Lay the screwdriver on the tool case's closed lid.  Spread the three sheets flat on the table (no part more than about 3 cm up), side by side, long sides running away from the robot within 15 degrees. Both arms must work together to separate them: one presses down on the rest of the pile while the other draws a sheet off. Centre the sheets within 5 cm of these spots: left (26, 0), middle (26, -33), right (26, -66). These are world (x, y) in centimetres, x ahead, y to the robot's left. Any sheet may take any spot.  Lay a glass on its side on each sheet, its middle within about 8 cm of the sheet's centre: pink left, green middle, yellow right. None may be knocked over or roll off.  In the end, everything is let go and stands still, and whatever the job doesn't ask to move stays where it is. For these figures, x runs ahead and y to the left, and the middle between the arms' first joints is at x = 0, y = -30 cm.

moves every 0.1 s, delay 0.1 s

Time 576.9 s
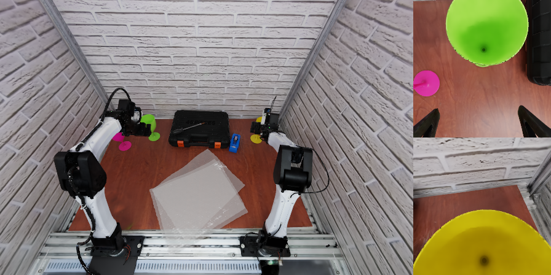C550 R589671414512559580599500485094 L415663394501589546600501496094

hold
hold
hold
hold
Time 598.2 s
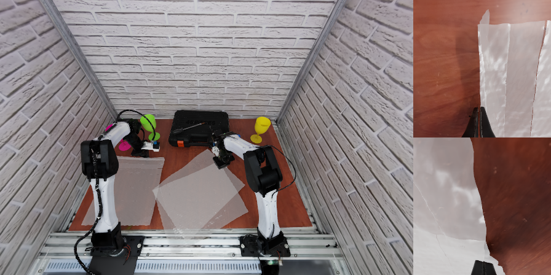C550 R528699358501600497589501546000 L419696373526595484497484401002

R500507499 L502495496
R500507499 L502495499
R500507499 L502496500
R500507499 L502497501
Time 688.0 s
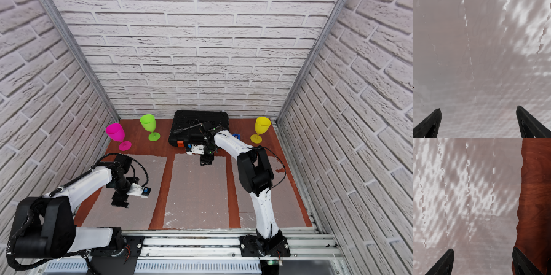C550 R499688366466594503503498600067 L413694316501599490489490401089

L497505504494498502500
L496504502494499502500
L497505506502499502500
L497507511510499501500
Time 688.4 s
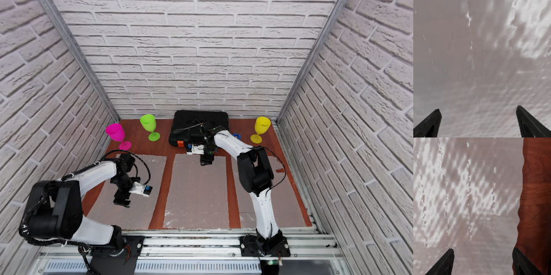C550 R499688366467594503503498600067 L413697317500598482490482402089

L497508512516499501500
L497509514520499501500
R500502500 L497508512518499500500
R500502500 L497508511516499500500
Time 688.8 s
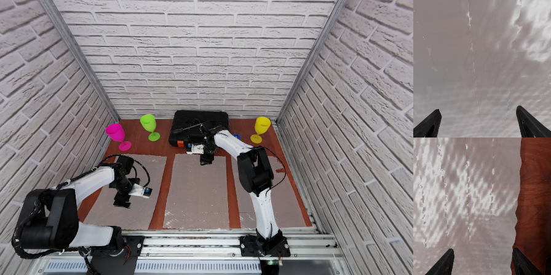C550 R499688366466594504503497600067 L413698317501600492490493401089

R500502500 L497506505509499501500
R500502500 L496505499503499501500
R500502500 L496504499
R500502499 L496504499
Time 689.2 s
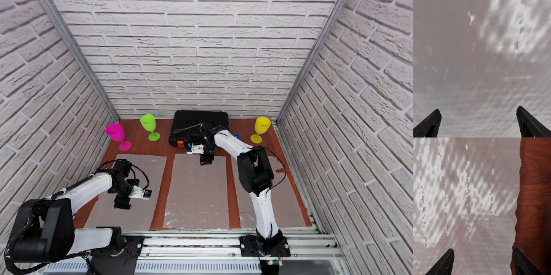C550 R499688366466594504503497600067 L413699317502600500490500400089

R500502499 L496504499
R500502499 L496504499
R500502499 L496504499
R500502499 L496504499
R500502499 L497504499
R500502499 L496504499
R500502499 L496504499
R500502499 L496504499
R500502500 L496504499
R500502500 L497504499
L497504499
L496504499
L496504499
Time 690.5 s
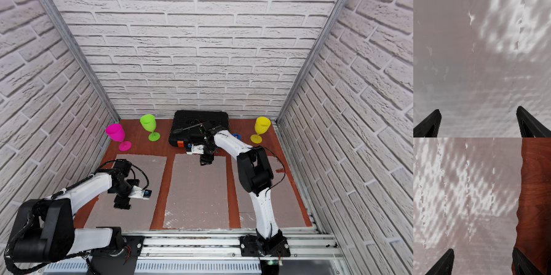C550 R499688366466594503504498600067 L413699317502600500490500400089

L496504499
R503492510505506504505 L497501499504499502500
R505485520510513508505 L497497500507499502500
R520467534519526514508 L496487500514499502500
R536444547528537520506 L496479501519499502500
R554429551533543522509 L496471501523499502500
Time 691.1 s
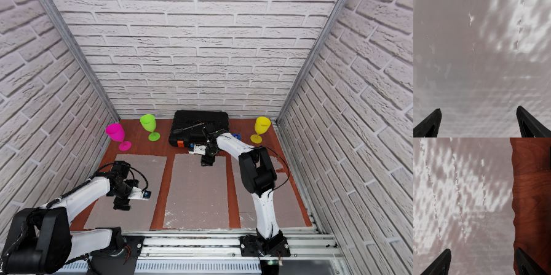C550 R505689369462591515523493597077 L413696316502599511490511401089

R565425551535544522506 L497467503526499502500
R573436543533543520508 L497474502521499501500
R578448534530542519505 L497481500515499501500
R580453529529541518507 L497491499507499501500
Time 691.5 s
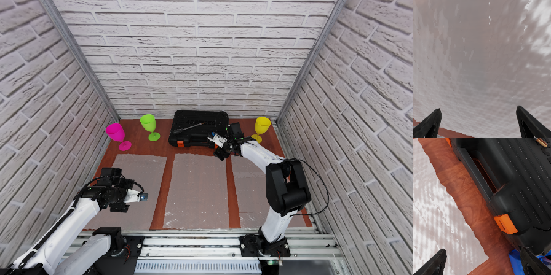C550 R528674377463575555564478573087 L412687318502593536491536407089

R581451527531541518505 L498497498
R581446526533540518505 L498499498
R581443525534540518500 L498500498
R580441526535539520500 L498499498
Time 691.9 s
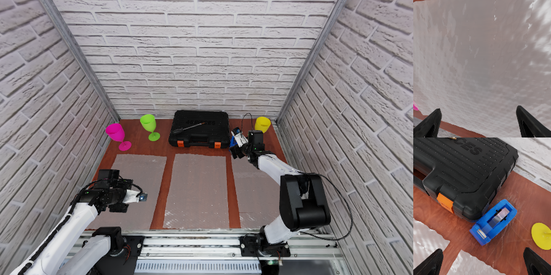C550 R554669381481558579591479537094 L412686318502593538491538408089

R579440526536539521500 L498499498
R574446527534537522500 L498499499
R570453529532534523500
R552481523519526517500
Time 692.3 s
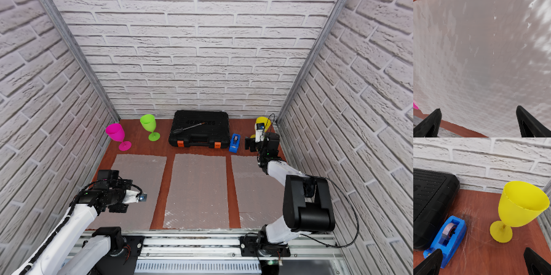C550 R576660388504535594600494498094 L412686318502592538491538408089

R537502516507518511500
R518504508500509504500
R508503502497503499500
R505497500499502497500
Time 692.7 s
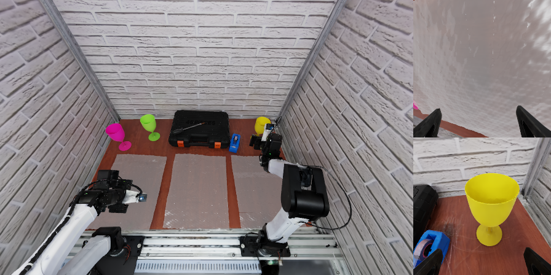C550 R583667391511538592599503487094 L412686318502592538491538408089

R506494500500502497500
R507490502503503496500
R507487503504503496500
R507485504505503496500
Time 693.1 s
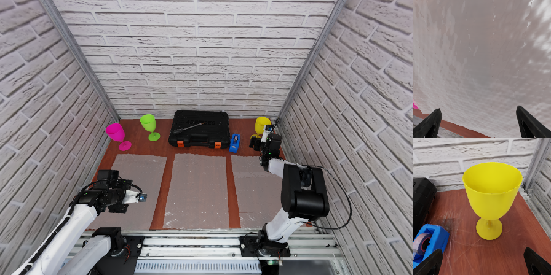C550 R583669390511541590599503487094 L412686318501592538491538408089

R506486504505502496500
R506486504505502497500
R505486504505502497500
R504488503504501498500
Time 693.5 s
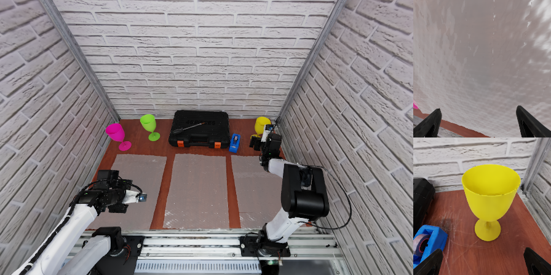C550 R583668390512540591599501486094 L412686318501592538491538408089

R502491502503501499500
R501494501
R501496500
R500497500
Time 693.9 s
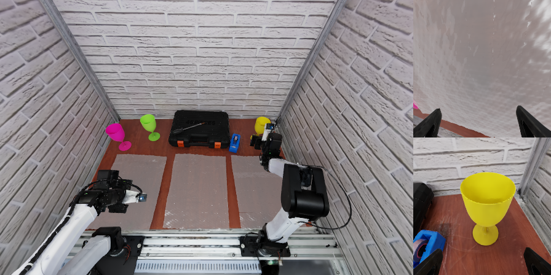C550 R584666391514538592599500485094 L412686318501592538491538408089

R500498499
R500498499
R499498499
R499498499
R499498499
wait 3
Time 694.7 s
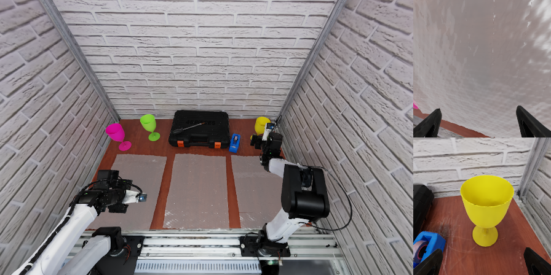C550 R584665391514537592599500485094 L412686318501592538491538408089

R499502500
R499502500
R501504506
R503505512498499501500
R506508524
R509517533496499501500
R509526537495500501500
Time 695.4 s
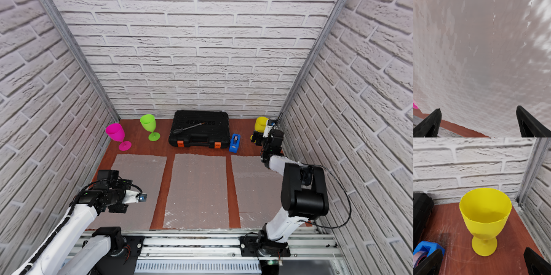C550 R586661397515533593599500484094 L412686318501592538491538408089

R508528537495500501500
R506526535496500500500
R505524533
R504523524497500500500
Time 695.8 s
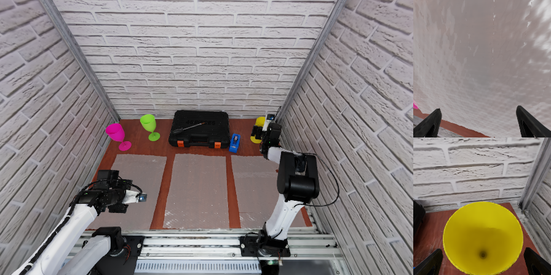C550 R589664410515533593599500484094 L412686318501592538491538408089

R503524517496500501500
R501523508496500501500
R501520505496500500500
R500519502496500500500
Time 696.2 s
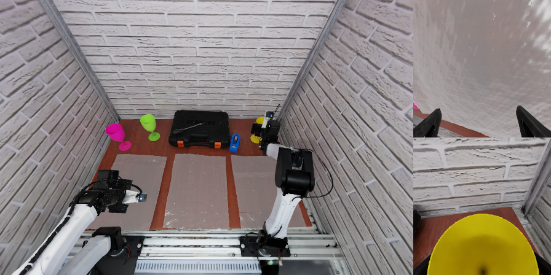C550 R590665413515532593599500484094 L412686318501592538491538408089

R500519502496500500500
R500519502496500501475
R500519502496499501475
R500517501496499501485
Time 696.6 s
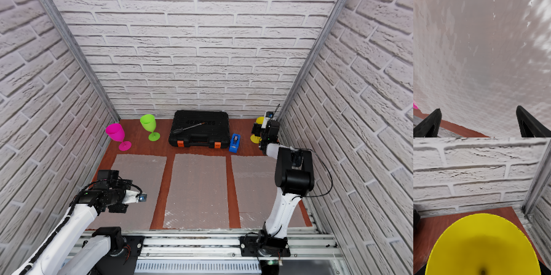C550 R590666414515532593599500484081 L412686318501592538491538408089

R500516499496500500489
R500516498496500500489
R500516498496500501489
R500516497496500501490
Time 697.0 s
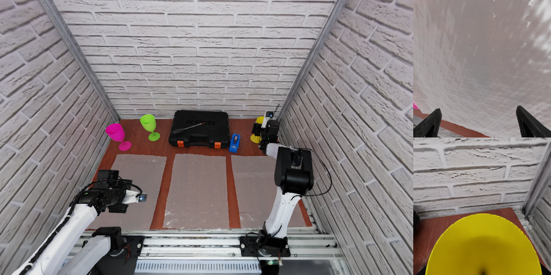C550 R590666415515531594599500484081 L412686318501592538491538408089

R500516497495500501490
R499516496495500501490
R499515496495500501490
R499515496495500501490
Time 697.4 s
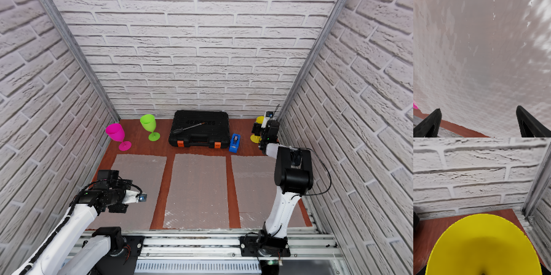C550 R590666415515531594599500484081 L412686318501592538491538408089

R499515496495500501490
R499515496495500501490
R499515496495500501490
R499515496495500501490
R499515496495500501490
R499515496495500501490
R499501496497500500490
R500487496500500500490
R499467496504500499490
R500447496508500499490
R498433494509500498490
R497419494510500497490
R495417491506500495490
R492414490504500494490
